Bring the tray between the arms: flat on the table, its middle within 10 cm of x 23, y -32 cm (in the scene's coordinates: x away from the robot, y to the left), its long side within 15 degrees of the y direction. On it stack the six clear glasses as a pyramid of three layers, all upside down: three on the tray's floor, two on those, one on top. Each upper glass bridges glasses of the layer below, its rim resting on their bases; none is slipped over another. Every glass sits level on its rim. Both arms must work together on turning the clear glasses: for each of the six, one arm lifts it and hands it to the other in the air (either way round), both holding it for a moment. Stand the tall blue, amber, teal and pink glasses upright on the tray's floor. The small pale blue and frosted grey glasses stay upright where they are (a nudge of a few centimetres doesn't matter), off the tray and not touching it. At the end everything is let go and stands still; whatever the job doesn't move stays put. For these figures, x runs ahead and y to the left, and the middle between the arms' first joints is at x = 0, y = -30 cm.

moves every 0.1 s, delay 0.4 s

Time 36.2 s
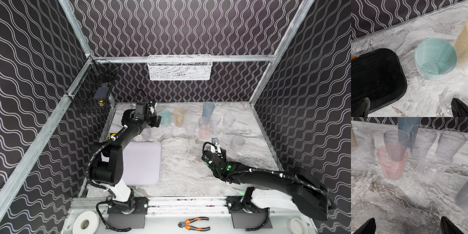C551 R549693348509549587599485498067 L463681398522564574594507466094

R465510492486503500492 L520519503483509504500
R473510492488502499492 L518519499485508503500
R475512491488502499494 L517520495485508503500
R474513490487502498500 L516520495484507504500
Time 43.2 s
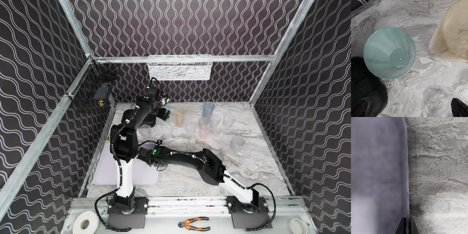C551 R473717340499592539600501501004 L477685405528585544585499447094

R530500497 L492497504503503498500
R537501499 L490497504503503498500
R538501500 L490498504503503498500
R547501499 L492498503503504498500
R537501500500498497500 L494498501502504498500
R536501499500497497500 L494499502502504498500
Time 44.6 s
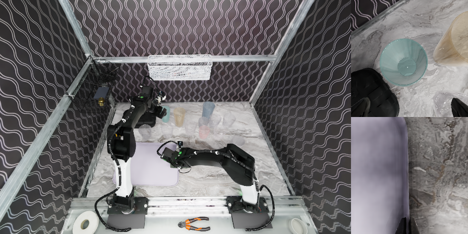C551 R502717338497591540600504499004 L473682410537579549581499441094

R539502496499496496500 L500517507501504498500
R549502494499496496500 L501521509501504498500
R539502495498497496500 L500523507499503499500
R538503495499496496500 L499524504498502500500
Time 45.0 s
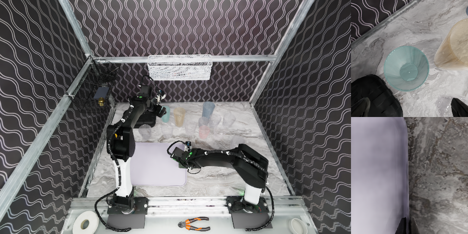C551 R514717338496591541600504499004 L473680413540576552579501438094

R539503494499496496500 L498522501496501500500
R549503493499496496500 L497520500497501500500
R539503494498496495500 L497519500496501500500
R538503494498496495500 L497519499496500500500
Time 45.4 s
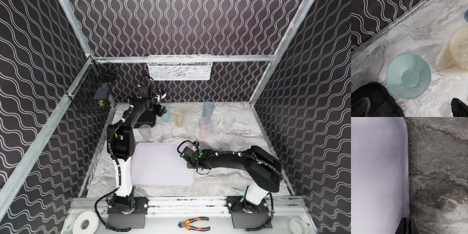C551 R525717337496591541600504499004 L473681415543573553577502436094

R539503494498495496500 L497518499496500500500
R549503492498495496500 L498512498
R539503492498496496500 L499505499
R537504492498495495500
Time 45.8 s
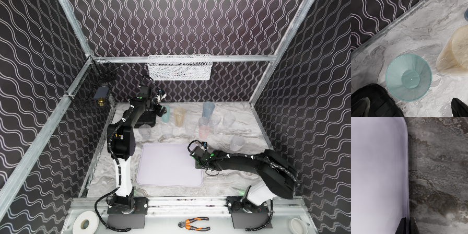C551 R536717337497591541600504499004 L474682415543573553576502435094

R537504492498494496500
R533503492498494496500
R523503492498495496540
R509503493497494496540
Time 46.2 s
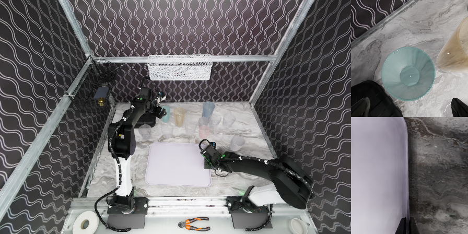C551 R548717337497591542600504498004 L473686415543575551576499435094

R503502495498495497524
R500500498500496499500
R499499499500497499500
R499500499500497500500
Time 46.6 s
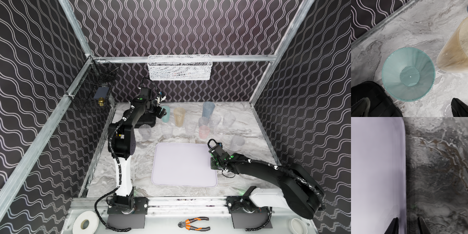C551 R557718335499591541600502499032 L473686415543575551576499435094

R500499500
hold
hold
R502485496499500499500
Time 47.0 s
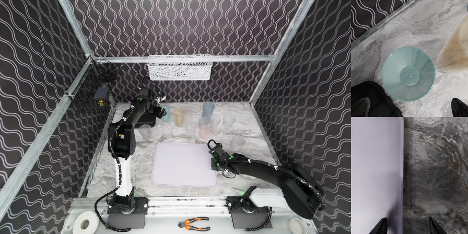C551 R558718335499592539600500501044 L473686415543575551576499435094

R506471492497500497500
R505472493497500497500
R503468508
R505472517498500497500
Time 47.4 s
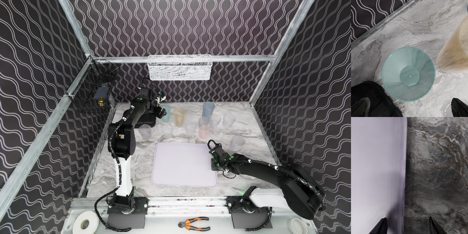C551 R558718334499592539600500503044 L473686415543575551576499435094

R505468526498500497500
R503475522
R501478524499498498500
R502480527500497498500
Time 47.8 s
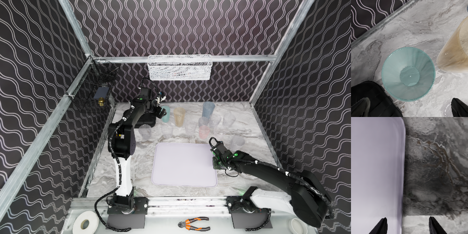C551 R559708335500593538600499504044 L473686415543575551576499435094

R501476536501497499500
R499479531502497500500
R497480532503497500540
R498482533503497500540
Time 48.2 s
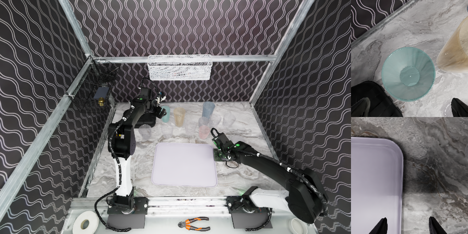C551 R560701343501593538600497503044 L473686415543575551576499435094

R498479541504497501530
R498482535504498501510
R496482536505497502506
R495483538505497502500
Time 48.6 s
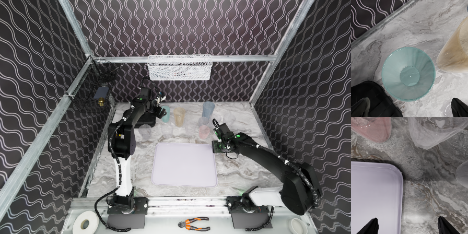C551 R560695352501592540600497505073 L473686415543575551576499435094

R495481547506497502500
R496483540506497502500
R495485541507497502500
R495486543508497503500
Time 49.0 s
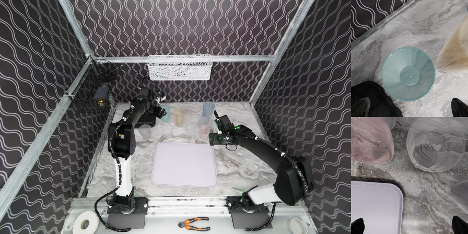C551 R560690363499590543600497507093 L473686415543575551576499435094

R494484551509497503500
R494486544508498503500
R493486545509497503500
R493487547509497503500
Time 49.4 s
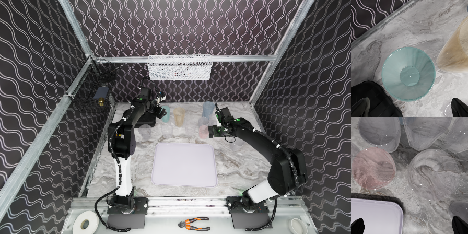C551 R560687372498589546600497509093 L473686415543575551576499435094

R494486554510497503500
R495488545509498503500
R494488545509498503500
R494488546509498503500
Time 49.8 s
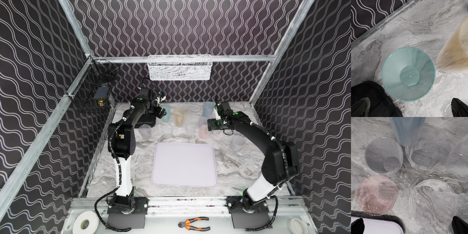C551 R559684385495586551599498512093 L473686415543575551576499435094

R493487551509499503500
R495490546509499502500
R496491539508499502500
R496492533507499502500
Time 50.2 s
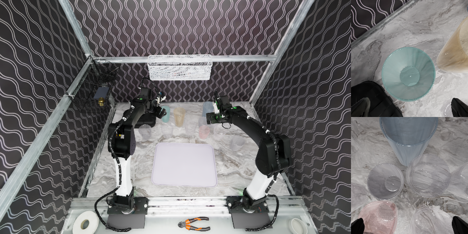C551 R558682395493583556599499514093 L473686415543575551576499435094

R497492531507500502500
R497492528506500502500
R498494524506500502500
R498494522505500502500
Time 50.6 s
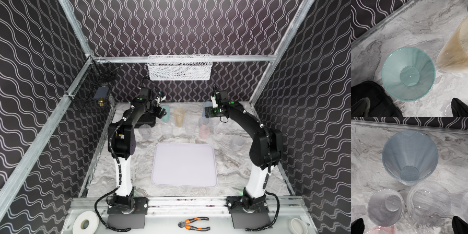C551 R557680406492580560599499515093 L473686415543575551576499435094

R498495521505500502500
R498494522505500502500
R498495521505500501500
R498496519504500501500
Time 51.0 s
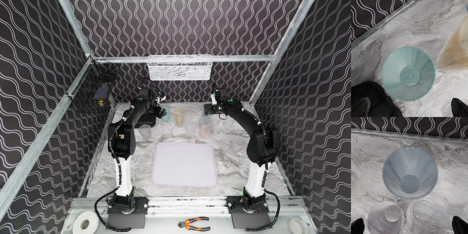C551 R556679411492578562599498515093 L473686415543575551576499435094

R499496516504500501500
R499497513504500502500
R500498511503501502500
R499498511503501502500
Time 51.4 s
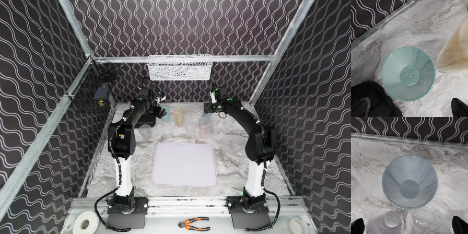C551 R556679414491577563599498515093 L473686415543575551576499435094

R499498511503501502500
R499497510503501502500
R499497508
R500497505
R499498502
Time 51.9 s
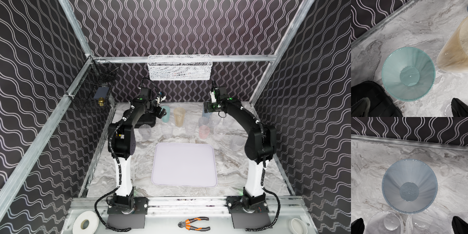C551 R556679415491576564599498516093 L473686415543575551576499435094

hold
hold
hold
hold
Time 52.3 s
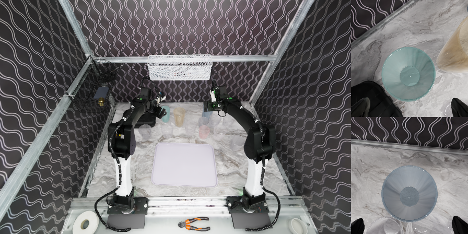C551 R556678418491575566599499515093 L473686415543575551576499435094

L503514504
L507528508
L507529508
L513531516
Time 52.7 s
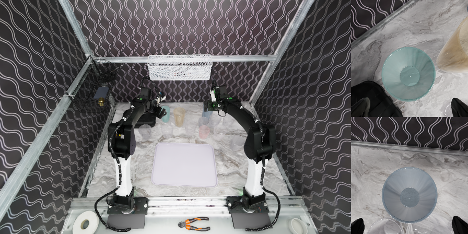C551 R556678418491574566599499515093 L473686415543575551576499435094

L516535522
L520535525
L522528526
L516515520
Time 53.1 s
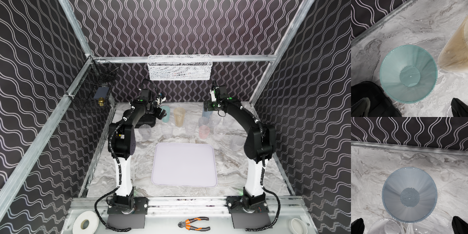C551 R556678418491574566599499515093 L473689415543574551576500435094

L509509514
L504510508500499500495
L504512507499499501495
L504512507499499501492
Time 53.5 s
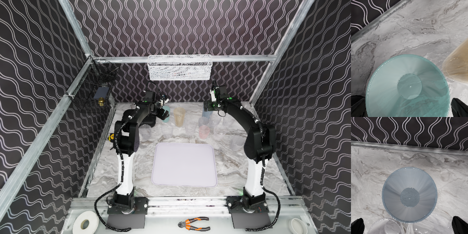C551 R556678418491574566599499515093 L477696420544575550576500435094

L504512507499499501492
L503513504499499500492
L503511501498500500492
L502505501500500500492
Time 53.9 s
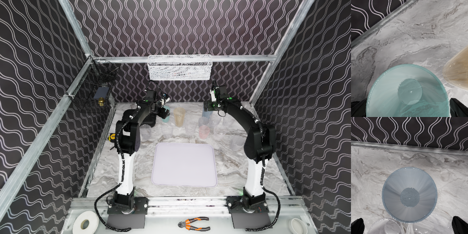C551 R556678418491574566599499515093 L478695422544574551576501435087

L501504501500500500492
L501504500499500500495
L500504500499500500506
L497488494502500499500
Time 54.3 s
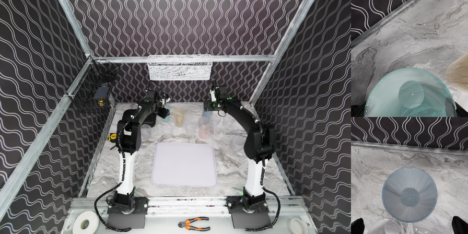C551 R556678418491574566599499515093 L479697423543574551576500435080

L494472488506500498500
L493451478508501497500
L493429470510502496500
L497431479510502496500
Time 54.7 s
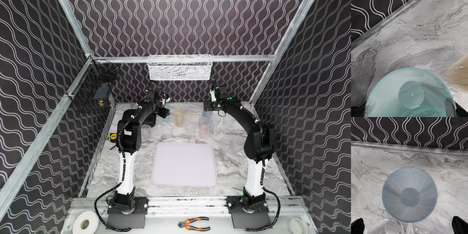C551 R556678418491574566599499515093 L479697424543574552576500435080

L499420477512503495500
L500420470511504494500
L504424454508505494500
L504439461506505495500
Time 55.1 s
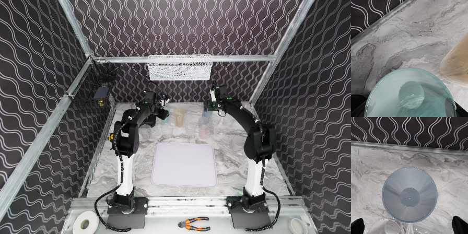C551 R556678418491574566599499515093 L478692418544573553576501435080

L509440456506505494500
L513456455505505494500
L518467447503504494500
L520469446504503494500
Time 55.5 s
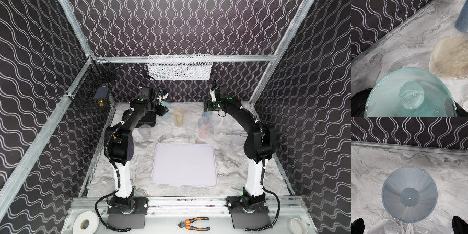C551 R556678418491574566599499515093 L478674411547567558576504435080

L514469461505502494500
L513472466507500495500
L513477467508499496500
L514483460507498496500
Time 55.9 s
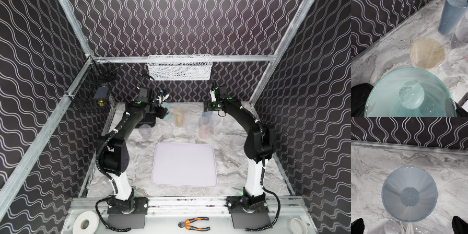C551 R556678418491575566599499515093 L481666398550565557574502432080

L512479469508498496500
L511481472508497496500
L511486474508496496500
L512495467507495497500
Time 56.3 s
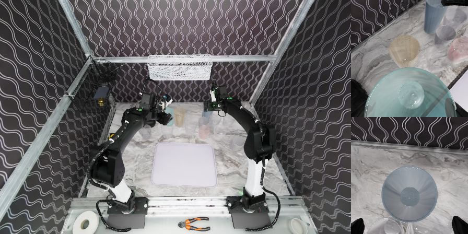C551 R556678418491575566599499515093 L487665385553564556572500431080

L510492474507496497500
L507495479507496497500
L506500483507495497500
L506510479505495498500
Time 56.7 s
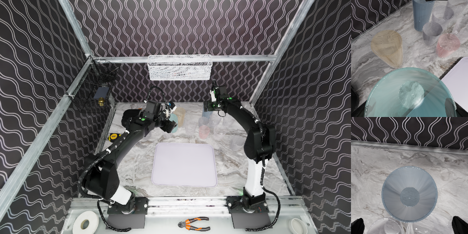C551 R556678418491575566599499515093 L494668373553564556573500431080

L505505483505497498500
L505504486504497498500
L504504487504496498500
L504508485503496499500
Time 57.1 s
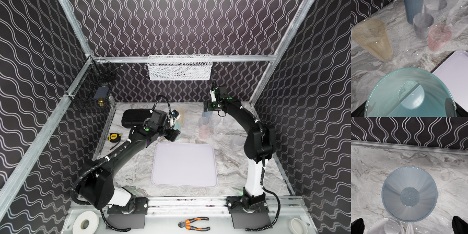C551 R556678418491575566599499515093 L497673366551565556574501432080

L504508485502497499500
L501503489501497499500
L500500493501497499500
L500499494501498499500
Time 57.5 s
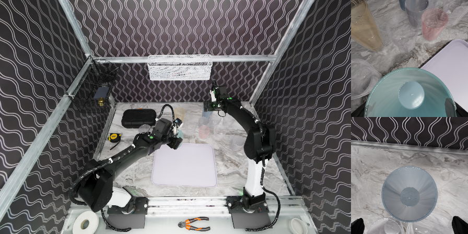C551 R556678418491575566599499515093 L500682359548569554574501433080

L500502493500498500500
L498503494500498501500
L498504494499498501500
L497505494
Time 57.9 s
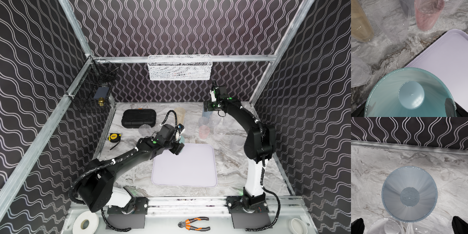C551 R556678418491575566599499515093 L501687354547572552574500433080

L496506493498499502500
L496506493
L496503495
L496500497
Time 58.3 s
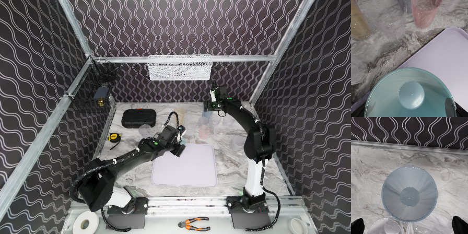C551 R556678418491575566599499515093 L503689353546573551575499434080

L495499498
L495498498
L495498498
L495498498
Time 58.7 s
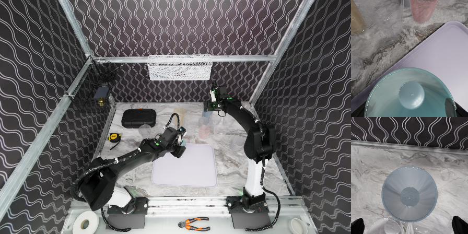C551 R556678418491575566599499515093 L503691351545575549575499434080

L496497498
L498494500
L499492501
L500493501
L500496501
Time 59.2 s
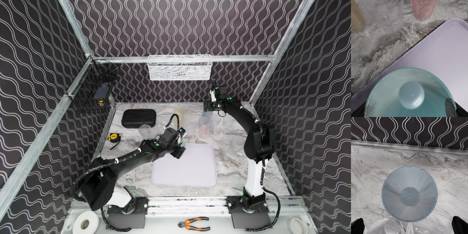C551 R556678418491575566599499515093 L502692351544576549575499434080

hold
hold
hold
L498492505500498500500
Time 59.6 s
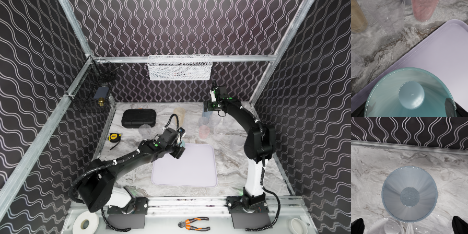C551 R556678418491575566599499515093 L502691350544575550575500434080

L495483510500497500500
L495486511500497500500
L497488513501497499500
L497497511500497499500
L498501509
L498503510
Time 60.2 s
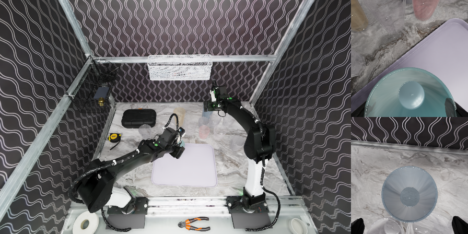C551 R556678418491575566599499515093 L501689351543575550576500435080

L500503509
L502503507
L503501506
L504500505
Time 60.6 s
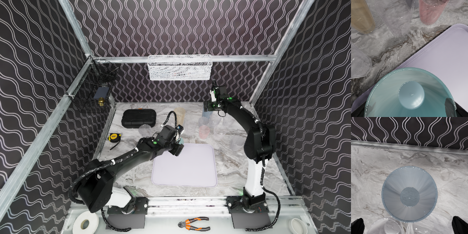C551 R556678418491575566599499515093 L500688353542575552578500437080

L504500505
L504501505
L503500505
L503497504
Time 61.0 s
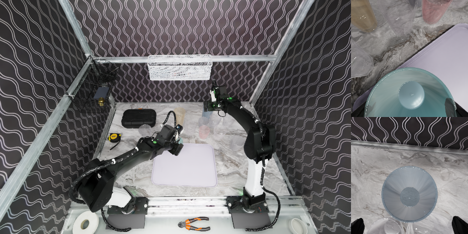C551 R556678418491575566599499515093 L499689354541575552578500438080

L503495503
L503495502
L502498501
hold
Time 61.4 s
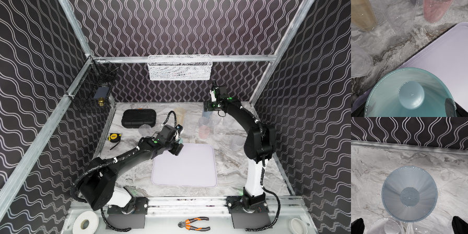C551 R556678418491575566599499515093 L499690354541576551578500438080

hold
hold
R500514505 L500507499
R499528510 L500513499
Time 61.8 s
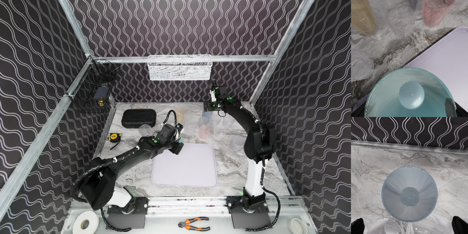C551 R556678418491575566599499515093 L500689355542574552578499438080

R498530511 L500514499
R497531520 L498520497
R497527527 L497524496
R496517532 L497524495
R496505534504500501500 L497521495
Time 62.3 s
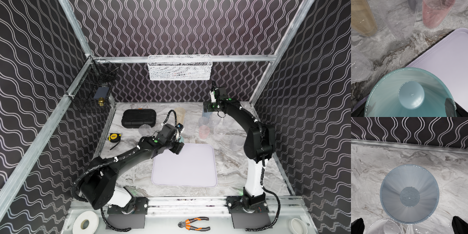C551 R556681418491575565599499515093 L500689356543574553578499438080

R498494526505500501500 L497515496
R499491516504500500500 L497511496
R501494507502499500495 L497510495499499502514
R501498505501499500495 L496510494498499502514
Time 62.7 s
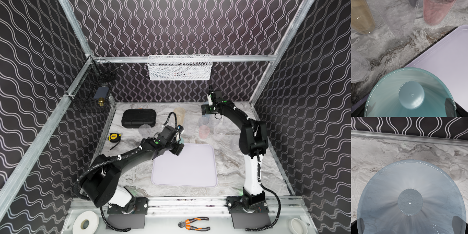C551 R555693425491577563599499515093 L501694356542574552578499438080

R501499504501499500492 L495511494498499502510
R500498504501500500492 L495512493497500502500
R499499504501500500492 L496509494498500502500
R499499503501500500492 L499504497
